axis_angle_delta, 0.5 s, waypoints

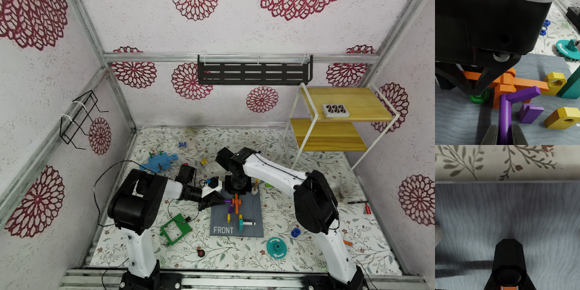R 319 11 58, 2 2 -100, -4 -100 -2, 19. L 287 72 54, -6 -93 -38, -99 1 13, 10. Camera -74 76 833, 65 2 -76, 2 -100 -1

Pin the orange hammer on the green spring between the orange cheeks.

right position: -0.2 0.0 3.8; rotation: -0.76 -0.63 0.15 0.6; gripper: 1.8
left position: 0.3 -0.9 0.1; rotation: -0.01 -0.99 -0.15 3.1; gripper: 0.0
